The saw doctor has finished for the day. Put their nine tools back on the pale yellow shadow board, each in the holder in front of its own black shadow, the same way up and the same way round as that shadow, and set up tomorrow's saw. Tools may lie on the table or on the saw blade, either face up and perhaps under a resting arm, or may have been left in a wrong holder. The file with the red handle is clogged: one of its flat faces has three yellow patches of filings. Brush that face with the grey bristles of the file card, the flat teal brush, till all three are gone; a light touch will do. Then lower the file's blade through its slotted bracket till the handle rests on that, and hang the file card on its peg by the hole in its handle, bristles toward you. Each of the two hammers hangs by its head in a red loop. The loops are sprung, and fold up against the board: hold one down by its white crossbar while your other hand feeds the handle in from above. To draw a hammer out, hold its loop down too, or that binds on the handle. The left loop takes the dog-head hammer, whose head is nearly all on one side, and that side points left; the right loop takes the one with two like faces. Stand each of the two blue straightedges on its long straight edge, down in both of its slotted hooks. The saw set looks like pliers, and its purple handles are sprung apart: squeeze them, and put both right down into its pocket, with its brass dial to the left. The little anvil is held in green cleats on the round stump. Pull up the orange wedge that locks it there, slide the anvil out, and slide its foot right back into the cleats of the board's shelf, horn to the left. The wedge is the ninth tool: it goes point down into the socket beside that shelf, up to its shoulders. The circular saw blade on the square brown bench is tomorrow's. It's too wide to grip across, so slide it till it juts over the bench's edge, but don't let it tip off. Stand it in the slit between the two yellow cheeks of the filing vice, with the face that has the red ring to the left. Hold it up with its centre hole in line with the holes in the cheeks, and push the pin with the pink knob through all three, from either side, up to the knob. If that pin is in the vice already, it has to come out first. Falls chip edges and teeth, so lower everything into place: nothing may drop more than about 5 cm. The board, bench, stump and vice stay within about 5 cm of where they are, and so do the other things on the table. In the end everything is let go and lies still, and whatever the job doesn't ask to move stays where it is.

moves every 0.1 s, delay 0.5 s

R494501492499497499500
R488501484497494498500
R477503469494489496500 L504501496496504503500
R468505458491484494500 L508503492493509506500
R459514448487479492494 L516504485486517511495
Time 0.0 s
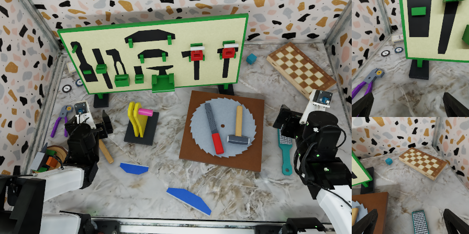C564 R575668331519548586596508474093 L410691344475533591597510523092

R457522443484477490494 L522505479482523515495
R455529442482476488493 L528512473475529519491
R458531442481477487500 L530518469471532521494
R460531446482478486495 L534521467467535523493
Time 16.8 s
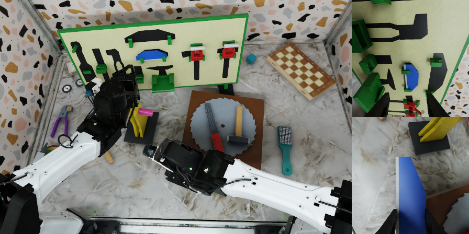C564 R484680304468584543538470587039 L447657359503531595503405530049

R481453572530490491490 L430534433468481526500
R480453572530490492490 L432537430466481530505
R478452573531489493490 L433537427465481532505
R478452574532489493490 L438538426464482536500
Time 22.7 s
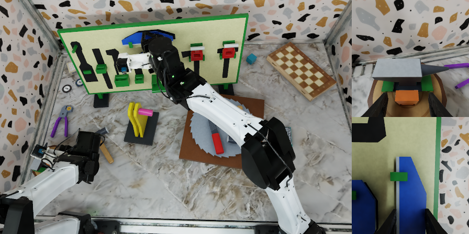C564 R466646384459519589498402521040 L382697304413544523525498597054

R502501499
R501501499
hold
hold
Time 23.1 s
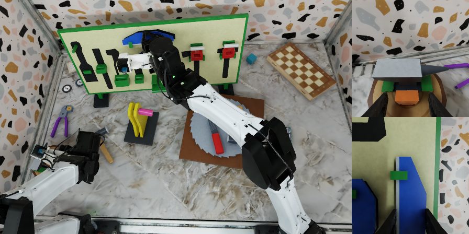C564 R466646384459519589498402521040 L382696304413544523525498597054

hold
hold
hold
R500501499499500499518 L500500500499500500460
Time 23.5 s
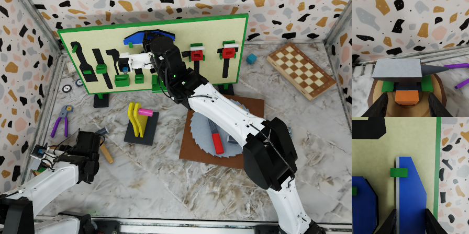C564 R467646384459520589498402522040 L382696304413544523525498597054

R500501499499500499518 L500500500499500500460
R500501499499500499516 L500500500500500500465
R499494501 L500499501500500500475
R499493501 L500500501500500500475
R498493501502500502500 L500500501500500500475
R498493501502500502500 L500495501
R498493501502500502500 L500491500
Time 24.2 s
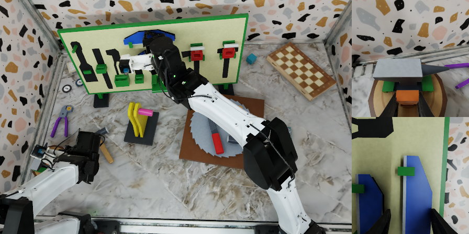C564 R467648384460524588496403524056 L382697304413544523525499597025

R503492492 L500484501
R507490484 L501478501
R512489476 L501475501
R513482474503500503500 L501475500
R506480480505500504500 L501475500
R500482489505499504500 L501475500
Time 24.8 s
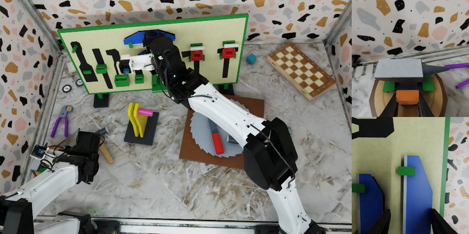C564 R467648384460524588496403525057 L382696304413544523525499597025

R497489496504499503500 L501482500
R497496498 L501489500
R497497498 L501495500
R497498498 L501495502
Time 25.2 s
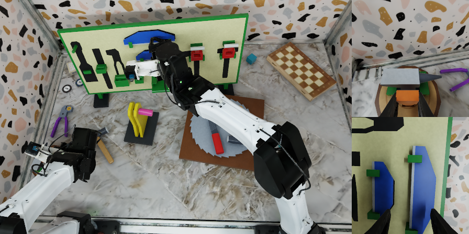C564 R472648378461526588495404526057 L382689304413544523525498597025

R497498498 L501495503
R498498498 L500495503
R498497498 L500496503
R499497499 L500497502
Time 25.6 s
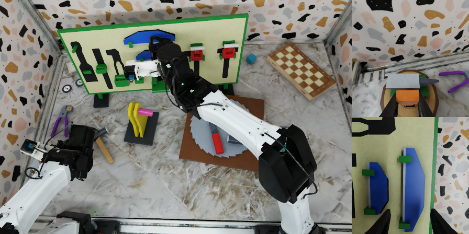C564 R472645376461523589497403524057 L382685303413544522525500597025

R500498499 L500498501
hold
hold
hold
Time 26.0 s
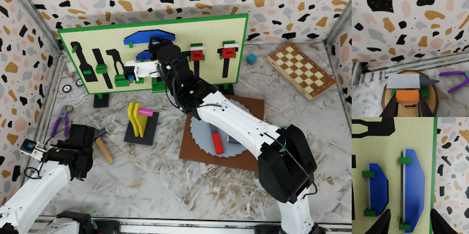C564 R472645376460522589498403523057 L382684303413544522524499597025

hold
hold
hold
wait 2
R504503492496500503500 L507498507500504500490
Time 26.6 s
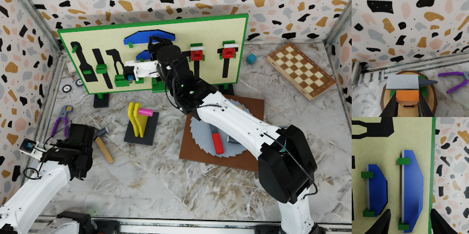C564 R472644376460521589498403522057 L382684304413544523524498597025

R509506483492500506500 L515495515499508500490
R517510468486500512505 L528490529499515499490
R522511457481500518505 L537487539497520499490
R526515448476500522508 L546486547495525498490
R527517445473500524505 L551486552493528498490
R526521444471500525508 L556487556493530497490
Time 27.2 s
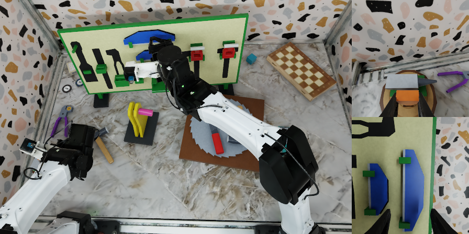C564 R473646374460523589498403525057 L384683305414544526528498596025

R525525444469500525506 L558487560493532497490
R524528443468500525509 L561487561493534497490
R524529443468500524506 L562486563494535496490
R524528442468500524509 L565485565494536496490
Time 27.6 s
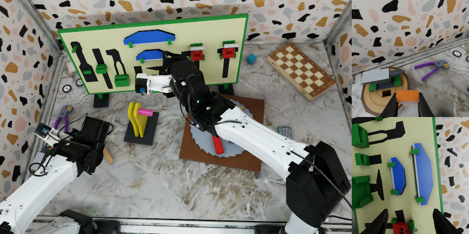C564 R482648357456531584515410541066 L397677318422544545549498587025

R524528442467499524506 L567484566495537496490
R525528440466499524508 L569484566495538496490
R526528439465499525505 L571484565496539496490
R526528440466499523500 L568484561497537496490
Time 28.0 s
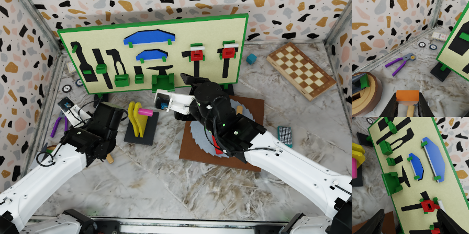C564 R491652341449538577534426558075 L412672332437548561570502571025

R525527443466500522500 L566484556497536497490
R519524455470500517500 L556487545498531497490
R515522464474500514500 L547490537499526497490
R507520479480500507500 L532496523499518497490
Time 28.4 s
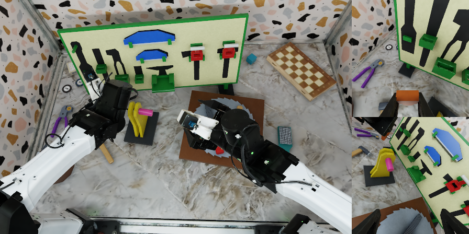C564 R500658321438542566549454574086 L430666350460553574589503546025

R503518489485500503500 L521500515500513498490
R500514497490500500500 L514501509500509498490
R500512499492500499500 L511501508501506498490
R500513500493500498500 L510501508501505498490
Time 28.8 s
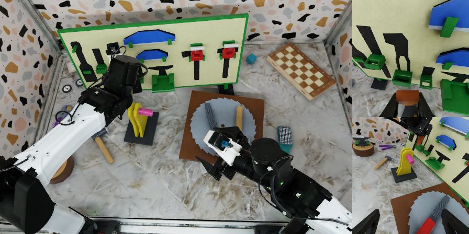C564 R508662302426539555556488582087 L448661365485557581599503516025

R500513501493500497500 L508501508501505498490
R500509500495500498500 L508500508501504498490
R500506500497500499500 L506497507502503498490
L504495505503501498490
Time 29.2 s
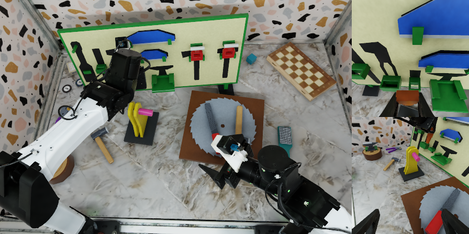C564 R508662299424539553556496583087 L451661367491558581599503510025

R500497500 L502495503
R500497501 L500497502
R500497501
R500497501
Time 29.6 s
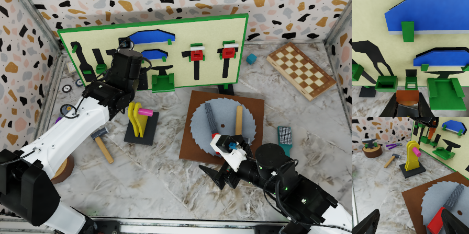C564 R508666299425543550556500583087 L453662368494559580600502506025

R500497500
R500498500
hold
hold
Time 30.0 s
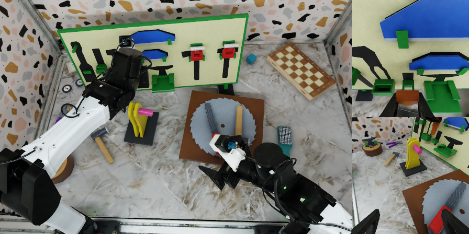C564 R508667299425544550556501583087 L454661369496558582600500505025

hold
hold
L498502505502500500490
L496505512504499500490
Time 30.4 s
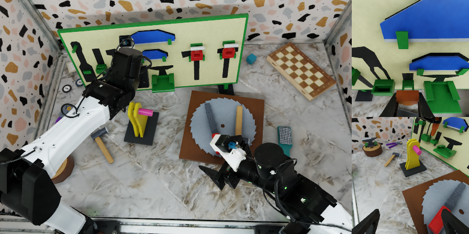C564 R508666299425544550556501583087 L454661369496558582600500505025

L496505511504499500490
L496508507
L496512507
L496516511
L496521511498500502490
L497521509498500502490
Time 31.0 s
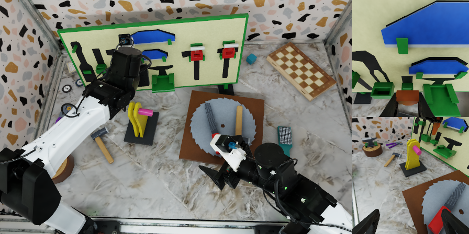C564 R508666299425544550556501583087 L454660371496555583600499505025

L499516504
L500513501
L499517499
L498522497
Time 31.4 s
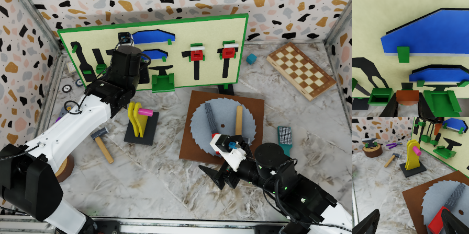C564 R508666299425543550556501583087 L453662374495554584600499506025

L499526496
L499528496
L499530496
L500530496
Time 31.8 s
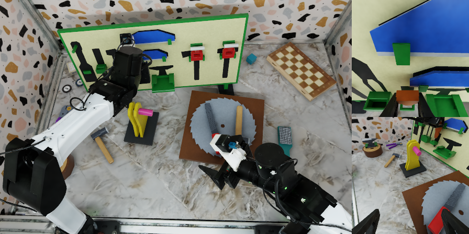C564 R508666299425543550556501583087 L453665376495553585600499506025

L500523497
L501515498
L500509499
L500507499
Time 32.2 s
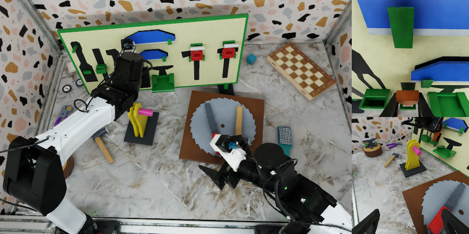C564 R508666299425543550556501583087 L453669375495554584600499506025

L500508499
L501507499
L501506499
L500505499
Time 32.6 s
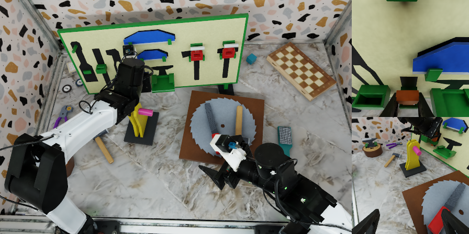C564 R508666299425543550556501583087 L453674374495554584600499506025

L500504500
L500504500
L500503500
L500502500
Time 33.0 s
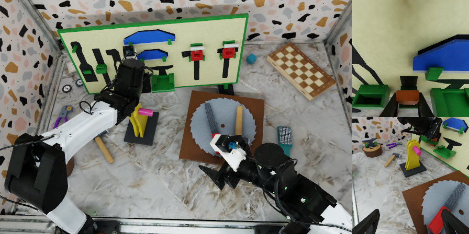C564 R508666299425543550556501583087 L453675374495554584600499506025

hold
hold
hold
hold
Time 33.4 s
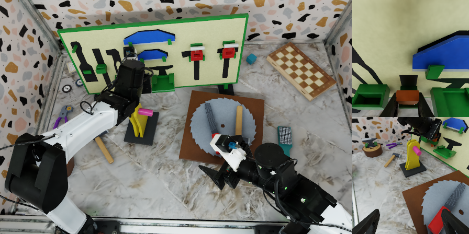C564 R508666299425543550556501583087 L453676374495554584600500506025

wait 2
L499501500500500500517
L500501500499500500517
L500501499499500500515
L500499498
L499496498
L499496498
L500490489
L501485480
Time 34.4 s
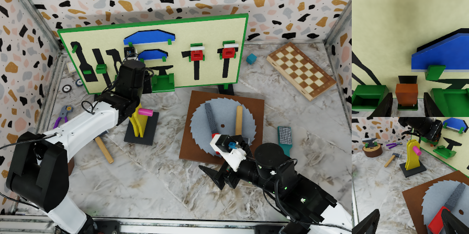C564 R508666299425543550556501583087 L453677374495554584600500506041

L496478468500497498500
L492472459500493496500
L476474450499482490507
L460481444497472485507
